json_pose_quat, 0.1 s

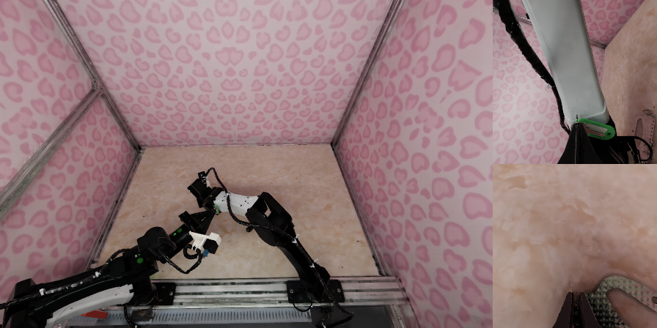R 398 121 37, 63 22 -74, 34 -94 1, 6. L 191 52 264, 70 -72 -1, -22 -20 -95, 1. Camera -118 -65 885, 64 0 -77, -1 -100 -1
{"right": {"position": [0.398, 0.121, 0.037], "rotation": [0.055, -0.919, -0.163, -0.355], "gripper": 0.006}, "left": {"position": [0.191, 0.052, 0.264], "rotation": [0.164, -0.363, 0.610, -0.685], "gripper": 0.001}}

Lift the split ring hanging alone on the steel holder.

{"right": {"position": [0.397, 0.122, 0.035], "rotation": [0.056, -0.919, -0.165, -0.353], "gripper": 0.000}, "left": {"gripper": 0.000}}
